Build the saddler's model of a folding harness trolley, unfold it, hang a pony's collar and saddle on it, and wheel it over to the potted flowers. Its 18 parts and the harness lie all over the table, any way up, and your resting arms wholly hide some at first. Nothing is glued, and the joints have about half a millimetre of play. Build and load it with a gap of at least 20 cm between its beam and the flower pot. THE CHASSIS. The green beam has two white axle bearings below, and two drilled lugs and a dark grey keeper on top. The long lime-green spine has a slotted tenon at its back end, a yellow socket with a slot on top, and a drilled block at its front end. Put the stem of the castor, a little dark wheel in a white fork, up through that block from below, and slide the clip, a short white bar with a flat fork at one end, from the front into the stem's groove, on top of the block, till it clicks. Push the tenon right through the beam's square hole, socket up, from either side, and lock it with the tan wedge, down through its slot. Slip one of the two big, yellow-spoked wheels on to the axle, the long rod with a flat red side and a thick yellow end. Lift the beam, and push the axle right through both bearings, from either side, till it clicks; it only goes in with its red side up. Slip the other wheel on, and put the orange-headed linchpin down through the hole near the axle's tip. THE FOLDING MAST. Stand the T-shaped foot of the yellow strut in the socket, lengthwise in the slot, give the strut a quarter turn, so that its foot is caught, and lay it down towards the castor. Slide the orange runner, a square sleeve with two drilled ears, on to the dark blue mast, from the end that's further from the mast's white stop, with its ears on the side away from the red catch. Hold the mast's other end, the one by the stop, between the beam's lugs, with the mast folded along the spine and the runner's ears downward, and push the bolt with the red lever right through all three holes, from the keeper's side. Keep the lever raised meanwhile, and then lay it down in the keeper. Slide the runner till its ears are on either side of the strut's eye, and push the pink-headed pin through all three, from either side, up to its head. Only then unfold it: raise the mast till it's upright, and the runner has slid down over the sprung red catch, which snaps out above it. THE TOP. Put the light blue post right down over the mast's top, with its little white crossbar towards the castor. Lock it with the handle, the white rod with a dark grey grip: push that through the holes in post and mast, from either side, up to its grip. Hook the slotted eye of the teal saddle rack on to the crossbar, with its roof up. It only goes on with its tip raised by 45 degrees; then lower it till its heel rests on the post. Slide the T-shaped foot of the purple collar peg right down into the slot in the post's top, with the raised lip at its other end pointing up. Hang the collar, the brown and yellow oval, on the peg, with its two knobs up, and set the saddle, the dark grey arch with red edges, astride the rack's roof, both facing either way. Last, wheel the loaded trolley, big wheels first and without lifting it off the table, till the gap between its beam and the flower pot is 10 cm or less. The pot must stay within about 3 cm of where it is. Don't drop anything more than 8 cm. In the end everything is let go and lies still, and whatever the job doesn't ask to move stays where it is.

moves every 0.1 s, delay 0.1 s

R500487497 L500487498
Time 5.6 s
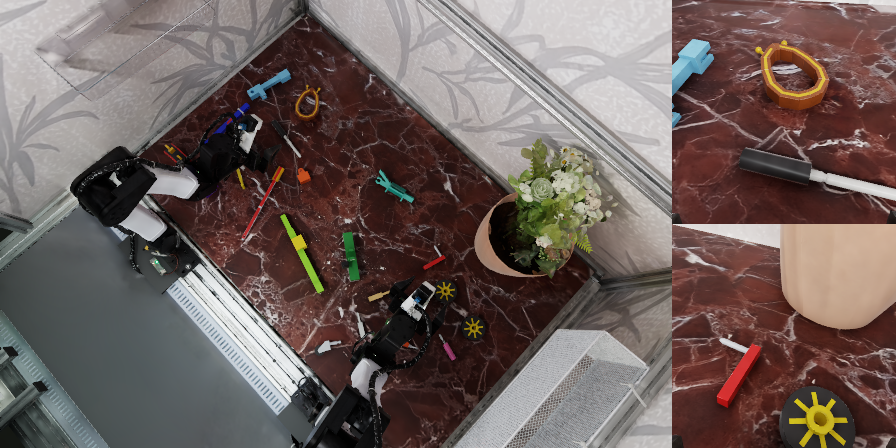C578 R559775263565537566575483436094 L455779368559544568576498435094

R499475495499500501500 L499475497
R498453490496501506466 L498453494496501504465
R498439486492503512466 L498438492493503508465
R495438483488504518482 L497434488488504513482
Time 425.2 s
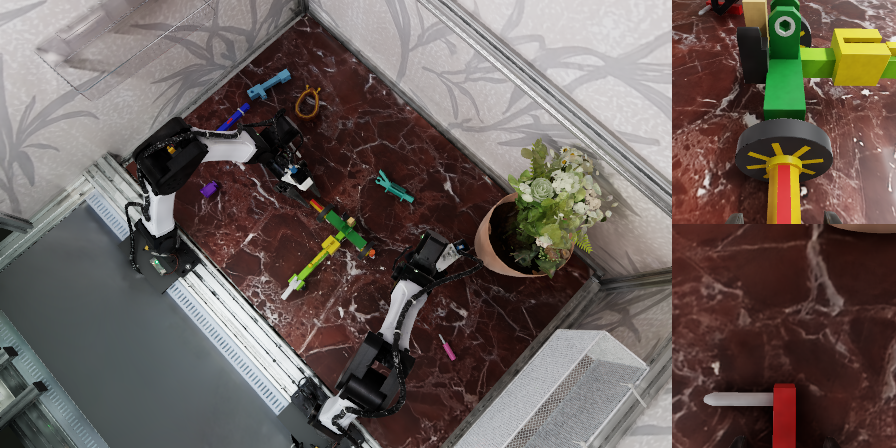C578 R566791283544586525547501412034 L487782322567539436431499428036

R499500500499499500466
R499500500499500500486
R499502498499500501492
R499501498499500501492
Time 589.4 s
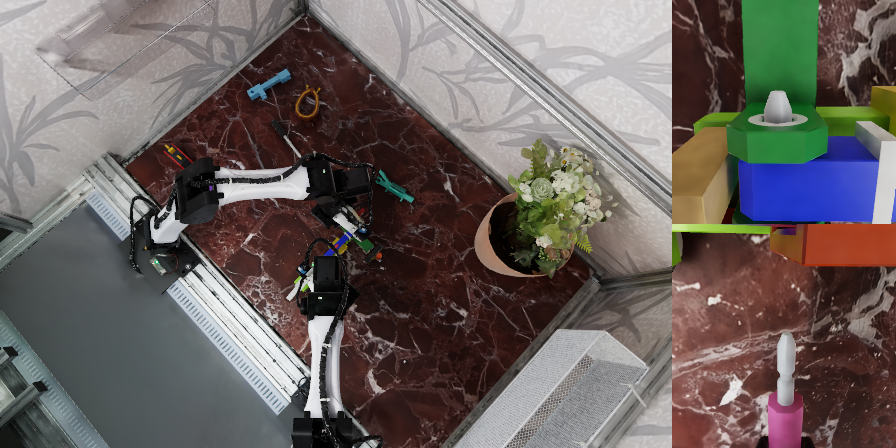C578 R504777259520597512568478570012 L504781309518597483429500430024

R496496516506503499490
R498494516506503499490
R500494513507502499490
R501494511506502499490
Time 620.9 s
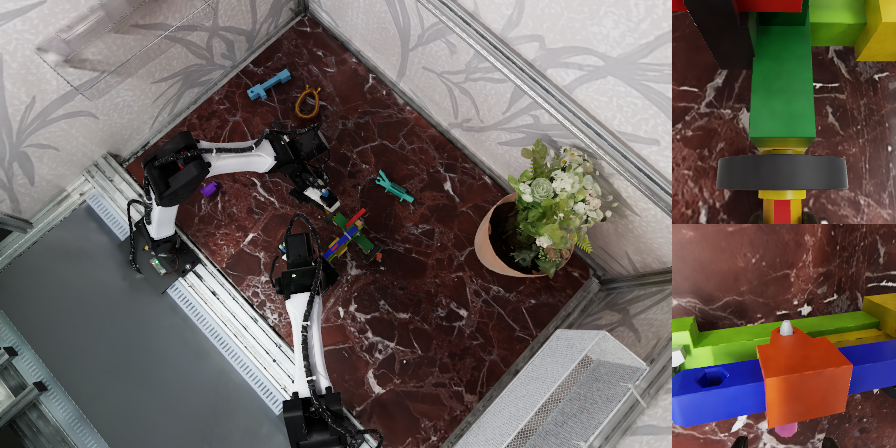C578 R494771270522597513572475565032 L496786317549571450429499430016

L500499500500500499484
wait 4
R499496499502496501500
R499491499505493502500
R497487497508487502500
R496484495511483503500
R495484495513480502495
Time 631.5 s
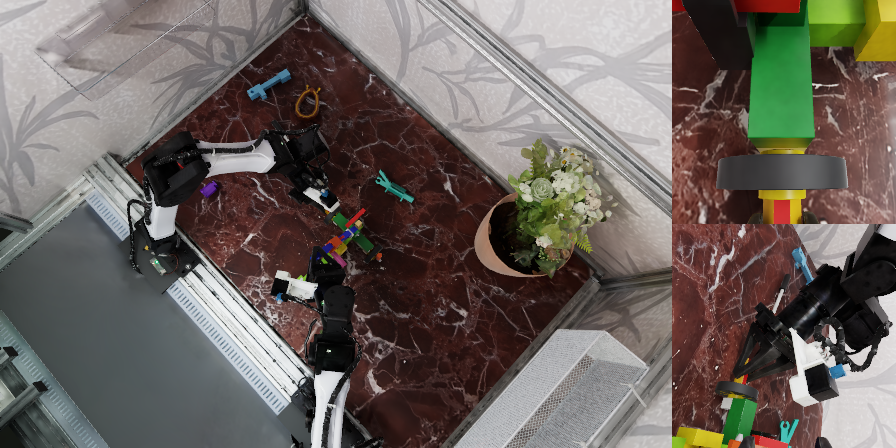C578 R489744283473542586528417549026 L495786317549571450429499430016

R509502505478506519500
R510503505478506518500
R511503506478507518500
R512504506478507518500
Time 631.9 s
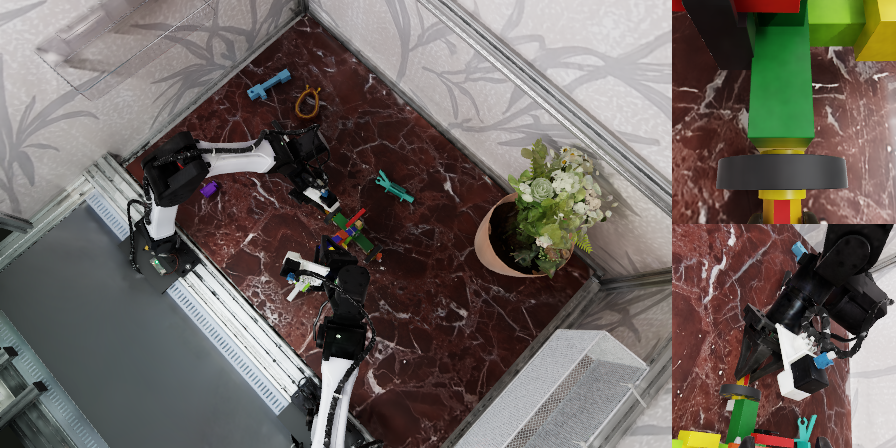C578 R493738288470549582544431558026 L495786317549571450429499430016

R512505506478508518500
R513507506478508517500
R513507506478509517500
R513510506477509517500
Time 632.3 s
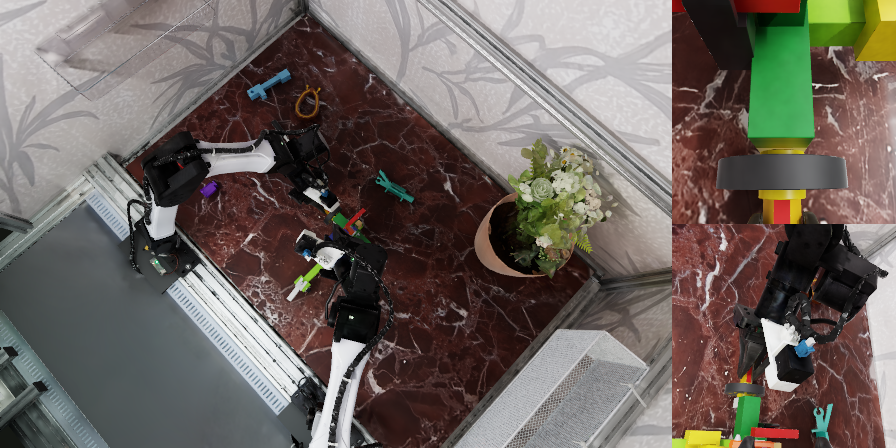C578 R499733293469556577559448562026 L495786317549571450429499430016

R513512506477509517500
R512514504478509516500
R510516503478509515500
R506518500481507513500
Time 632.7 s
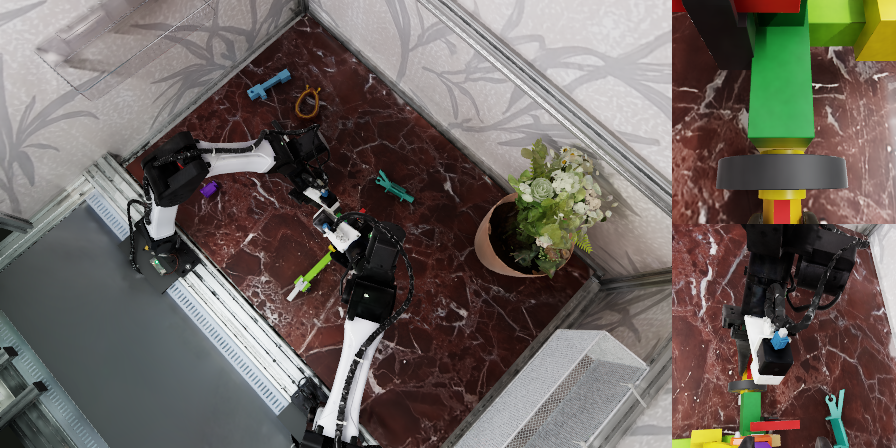C578 R504730298468562571571466562026 L495786317549571450429499430016

R504518498484506512500
R502520496487505510500
R502518498488505509500
R502516500490505508500
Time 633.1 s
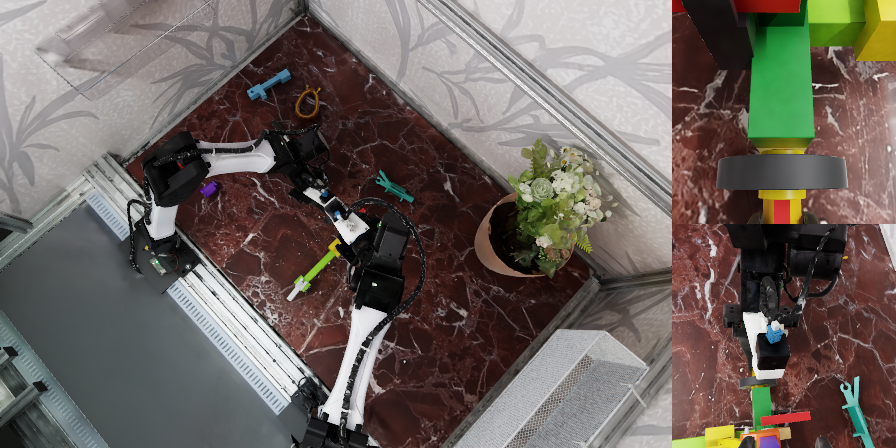C578 R507730299466566568577478560026 L495786317549571450429499430016

R503515502491505508500
R504516501491505508500
R504516502491505508500
R504516503491505507500
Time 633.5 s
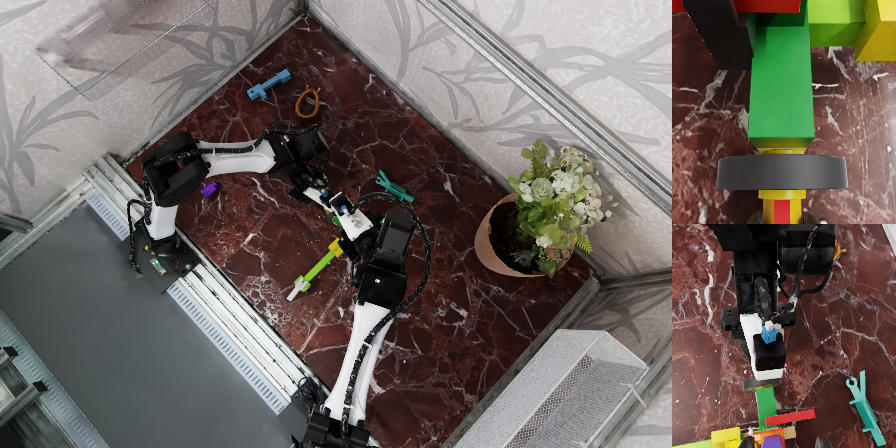C578 R508730300466566567581485556026 L495786317549571450429499430016

R504516503491505507500
R504515503492505507500
R504516502492505507500
R504516502492505508500
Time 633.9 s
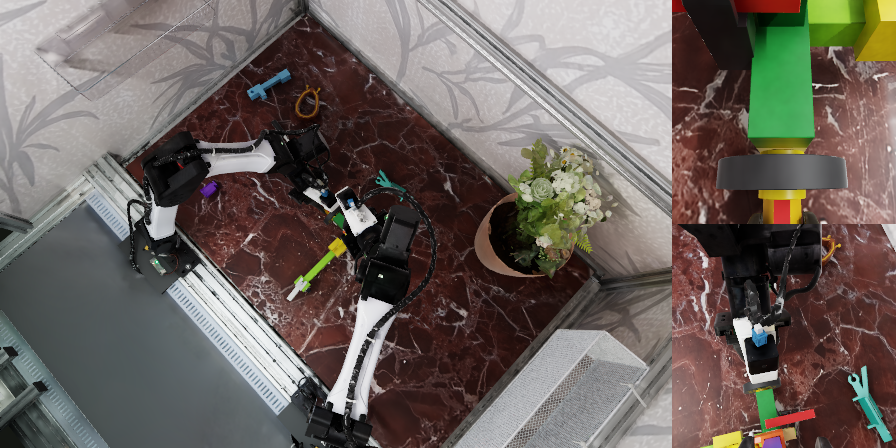C578 R509729301466566567585490552026 L495786317549571450429499430016

R504516503491505508500
R504516504491505508500
R504516504491504507500
R504517503492504507500
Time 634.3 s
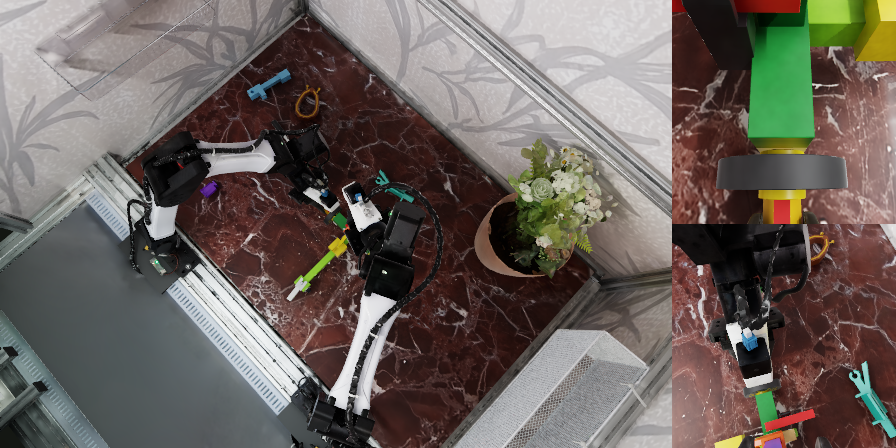C578 R511729303466566567588496548026 L495786317549571450429499430016

R504517503492504507500
R504517502491505508500
R504517503491505508500
R504517503491505508500
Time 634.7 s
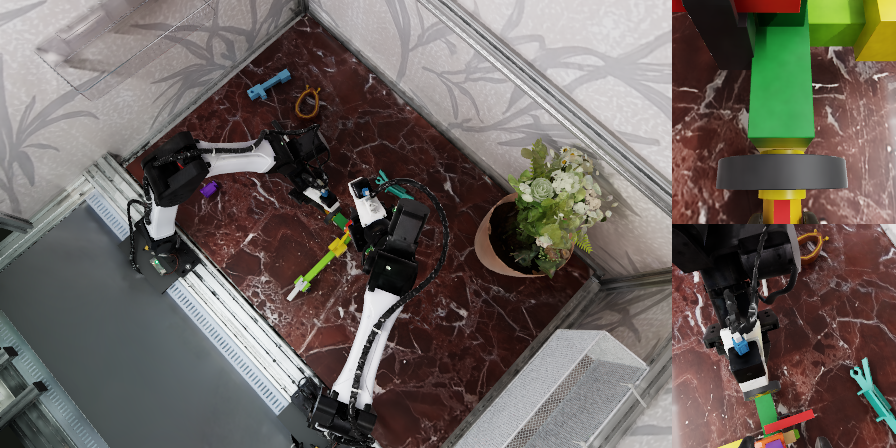C578 R513729305467566567590501543026 L495786317549571450429499430016

R504518503491505508500
R504518503492504508500
R504518503492504508500
R506518504492505507500
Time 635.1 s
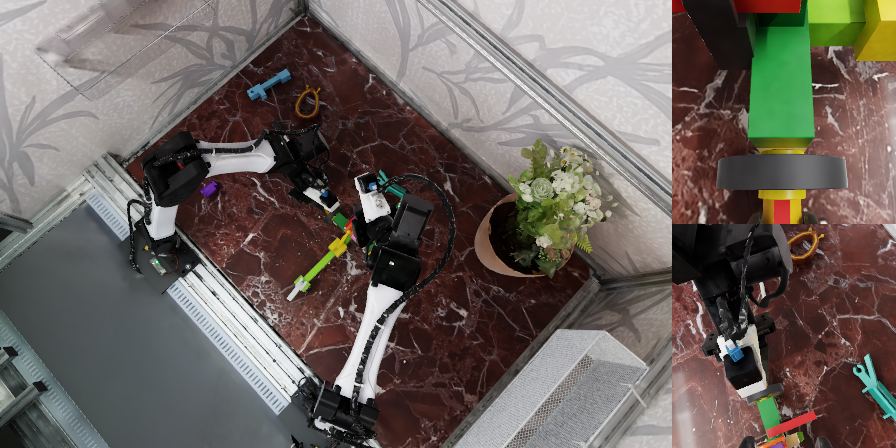C578 R514729306466566567592508539026 L495786317549571450429499430016

R506519505492505507500
R507519505492505507500
R507519505492505507500
R508519505492506507500
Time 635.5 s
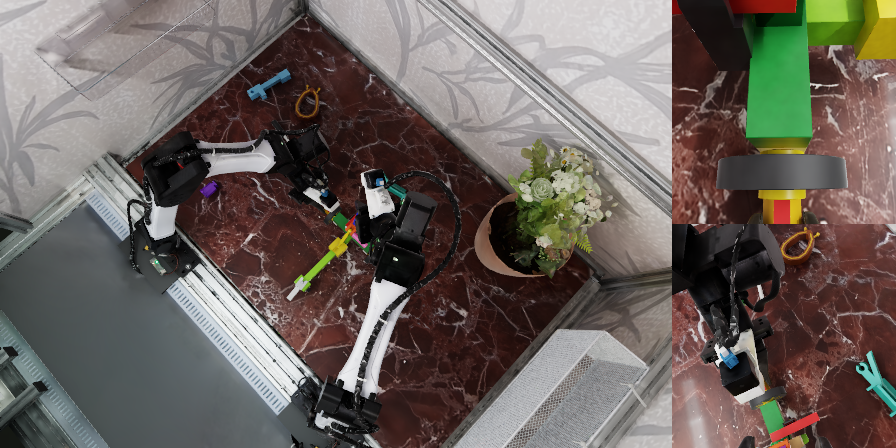C578 R515730308465566567593514535026 L495786317549571450429499430016

R507519505492506507500
R505519503492504505500
R504518502493502504500
R503518500494501502500
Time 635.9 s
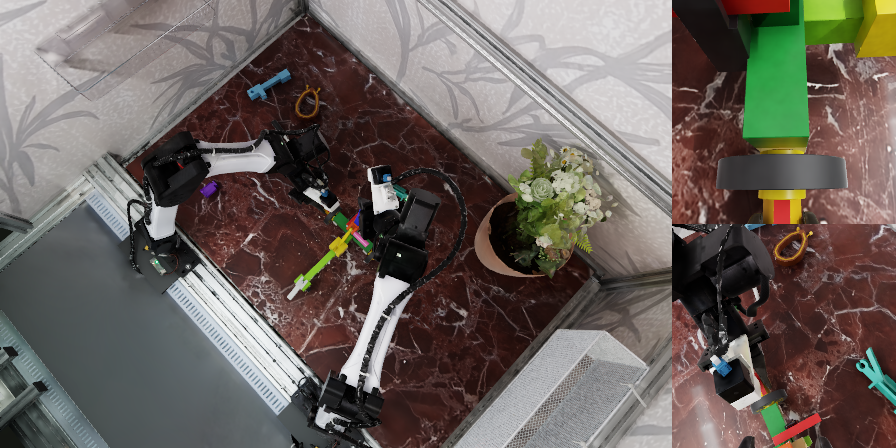C578 R517730309465566567594519530026 L495786317549571450429499430016

R503518500494501502500
R502518499494501502500
R502518499495501501500
R502517499495500501500
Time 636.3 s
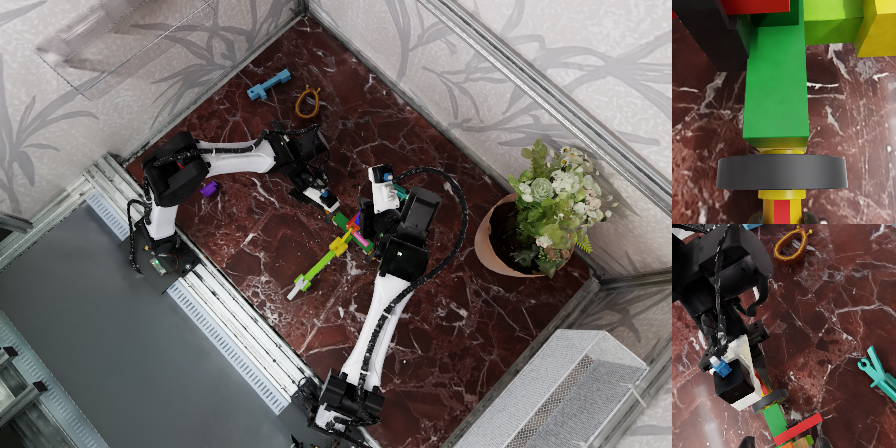C578 R517731310465566566593521529026 L495786317549571450429499430016

R502514499496500501500
R502512498496500500500
R501507498
R500503498
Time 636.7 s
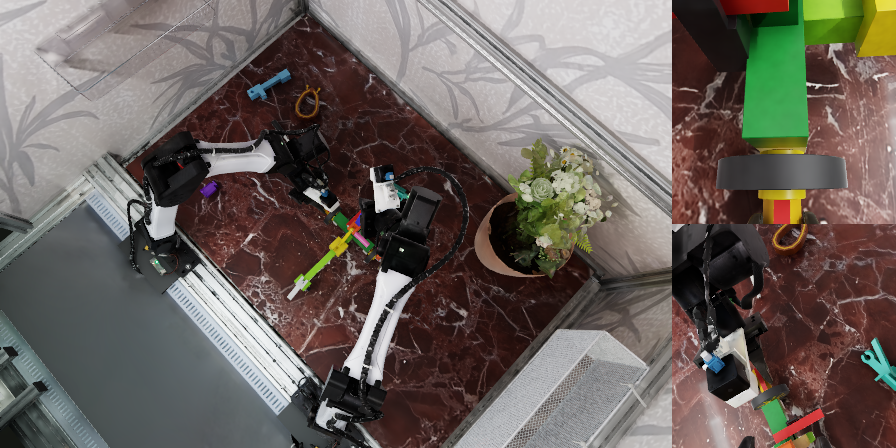C578 R517734310464568564593523528026 L495786317549571450429499430016

hold
hold
hold
hold
hold
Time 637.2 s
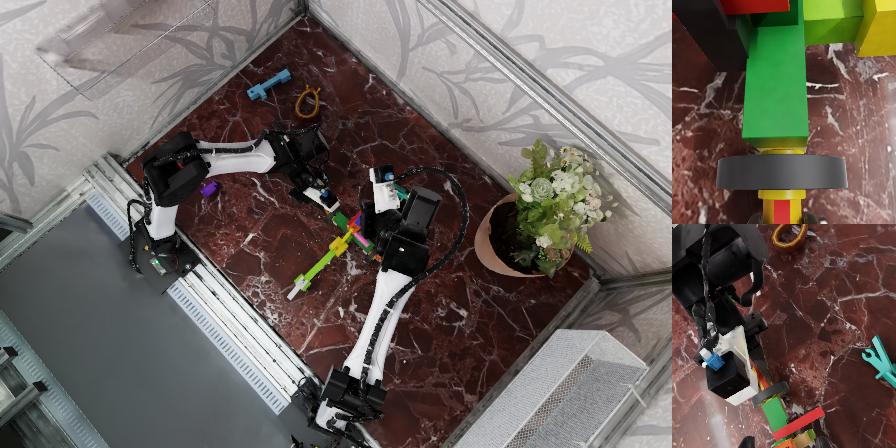C578 R517734310464569563593523528026 L495786317549571450429499430016

hold
hold
R497499499501499499500
R494498497502497498500
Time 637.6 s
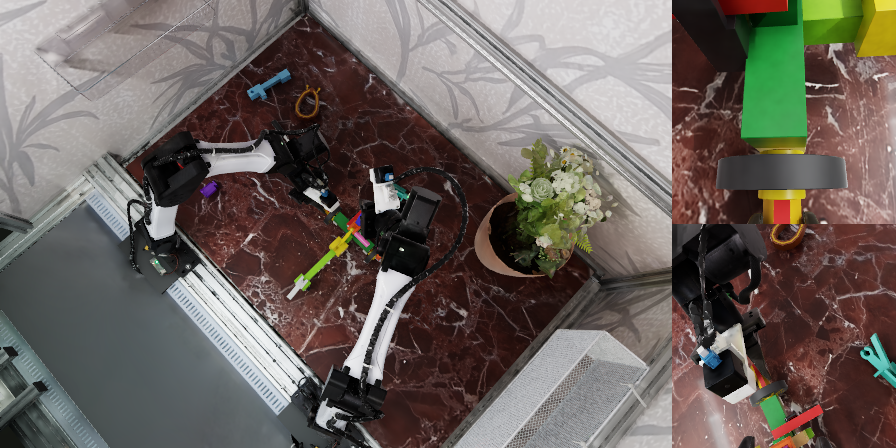C578 R518735309465569563593523528026 L495786317549571450429499430016

R493497496503496496500
R493494494504495495500
R493492492504495494500
R493491492504495494500
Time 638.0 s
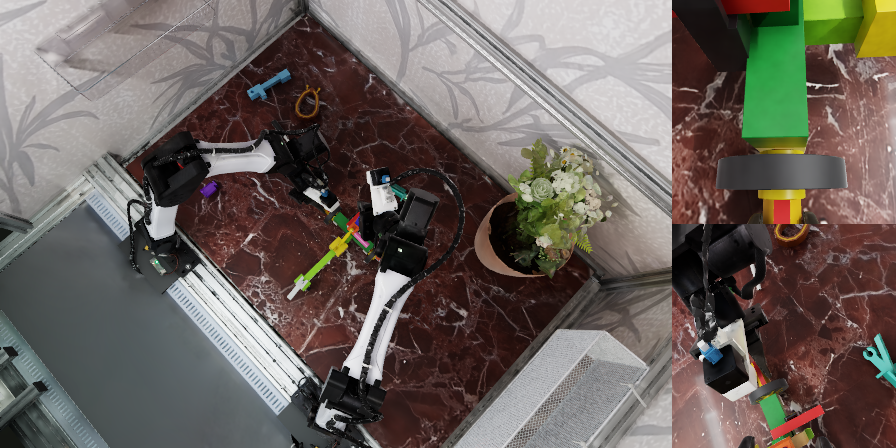C578 R517736309464569563593520531026 L495786317549571450429499430016

R493491493504495494500
R494491493504495494500
R494491493505495494500
R494491493505495494500
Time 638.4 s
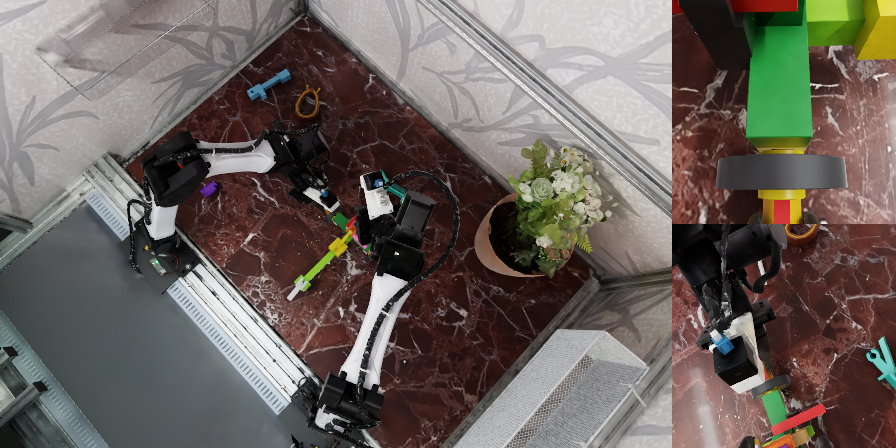C578 R515736307463570562592516536026 L495786317549571450429499430016

R493489493505495494500
R493484495507495494500
R491482495508494493500
R491481495508494493500
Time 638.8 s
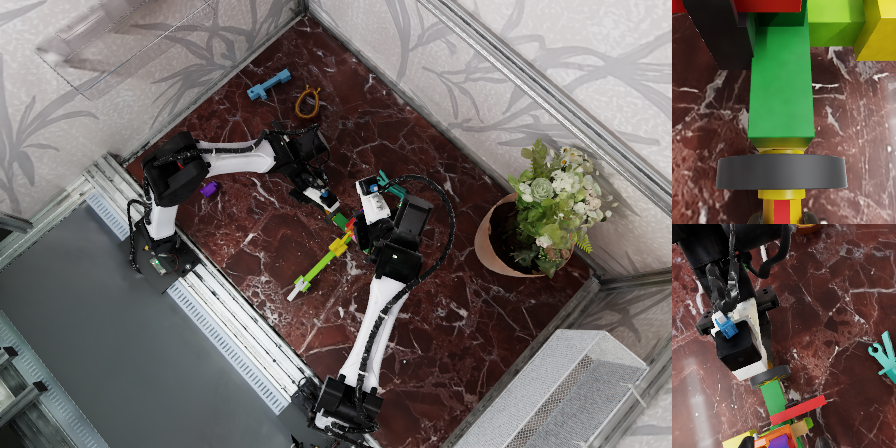C578 R514738304464571560591512540026 L495786317549571450429499430016

R489481496509493494500
R488480497509493494500
R487481497509493495500
R487481497509493495500
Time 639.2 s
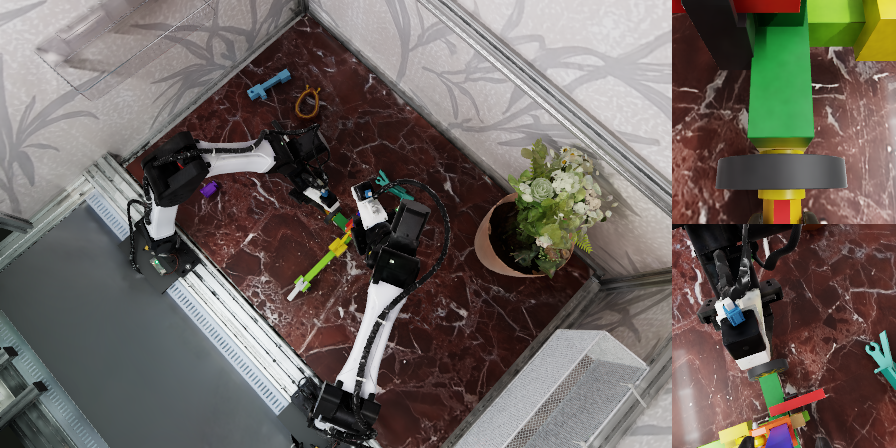C578 R514738302466572560590506544026 L495786317549571450429499430016

R487481497509493495500
R487481497509492495500
R487481497509492495500
R487481497509492495500
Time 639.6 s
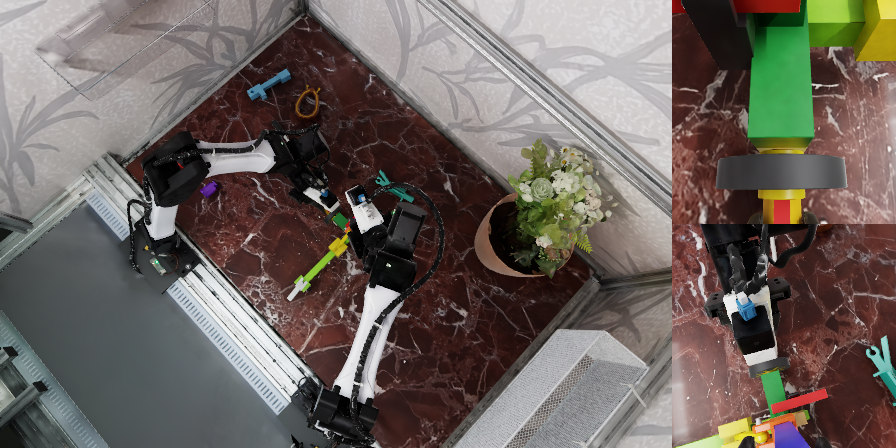C578 R512738301466572560588501548026 L495786317549571450429499430016

R486482496509492495500
R486482497509493495500
R487482497509493495500
R487482497509493495500
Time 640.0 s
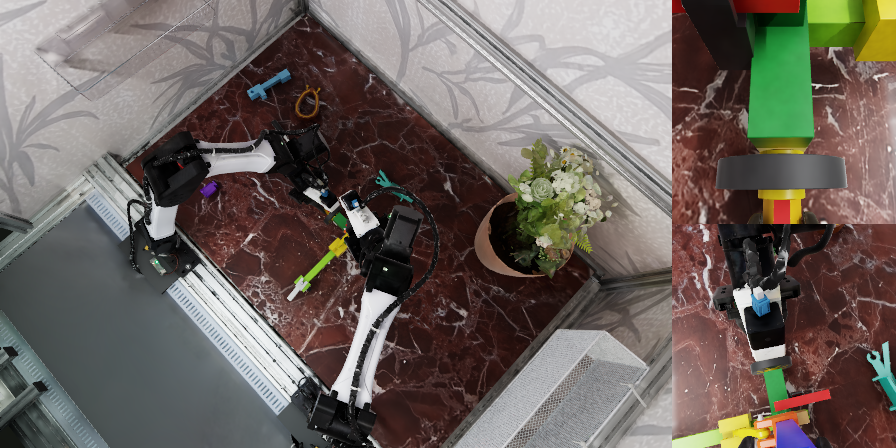C578 R510738299466572560585496553026 L495786317549571450429499430016

R489482498508494496500
R490482499507495498500
R490482500506496499500
R490482501506497500500
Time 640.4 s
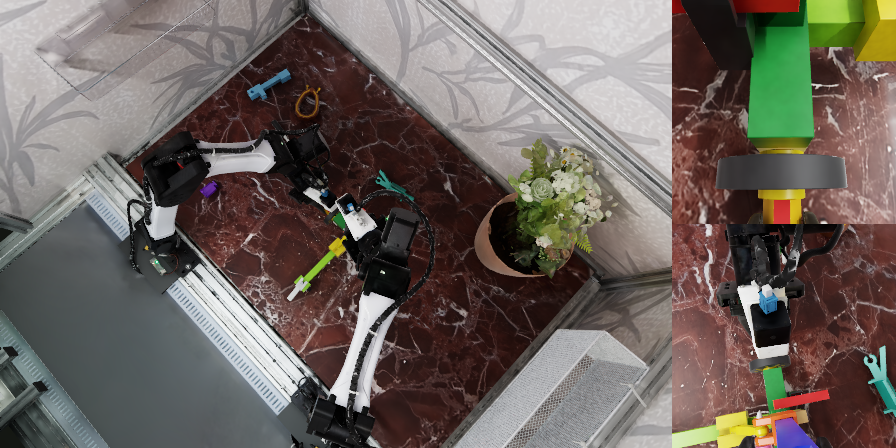C578 R510738299466572561583492556026 L496786317549571450429499430016

R490482500506497500500
R490482500506497500500
R491483500505497500500
R492487500504498501500
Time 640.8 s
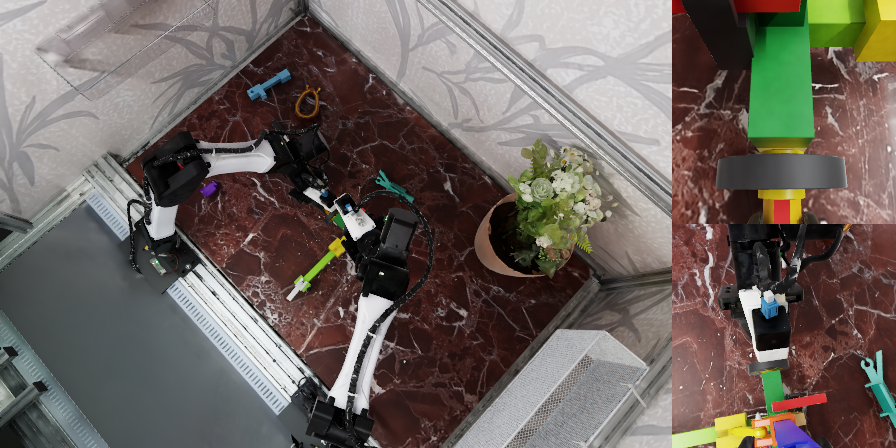C578 R509736299467571562582490556026 L495786317549571450429499430016

R493492500502498501500
R495495500
R495496500
R496496500
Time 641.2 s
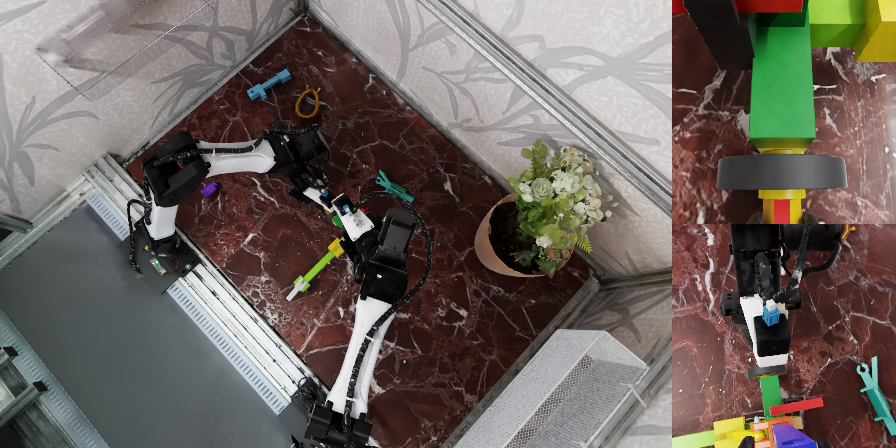C578 R508735299467570563582488556026 L495786317549571449429499430016

R496496500
R496496500
R497497500
R497497500
R498499499
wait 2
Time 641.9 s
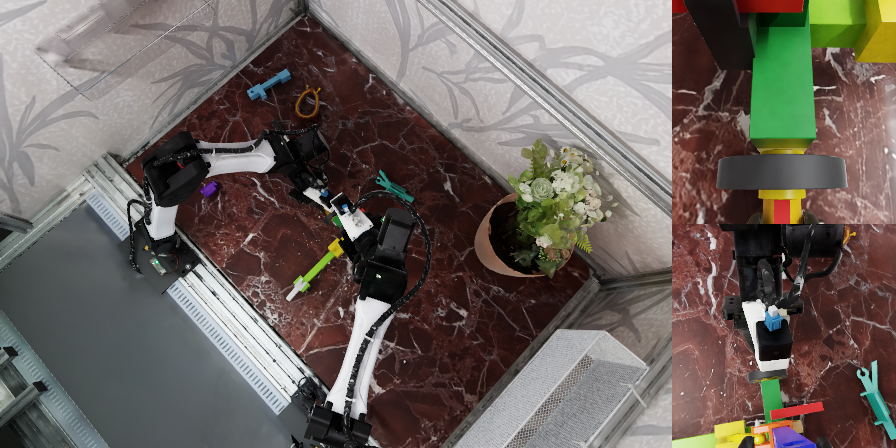C578 R508734299466569564581488557026 L495786317549571449429499430016

hold
R501500500499501502510
R504499502499503503510
R506499503498504503505
R508501505497506503500
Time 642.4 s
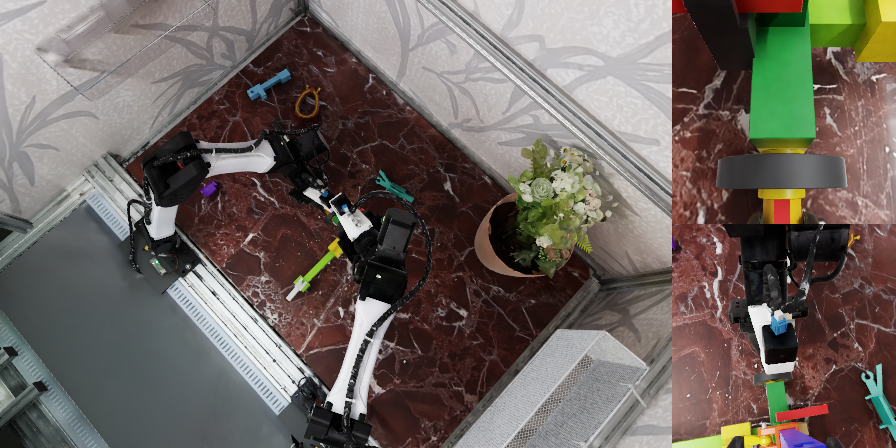C578 R507733299464568563581490557036 L495786317549571449429499430016

R510504505496507504500
R511508506495507504500
R512510504495507504500
R514511503495507503500
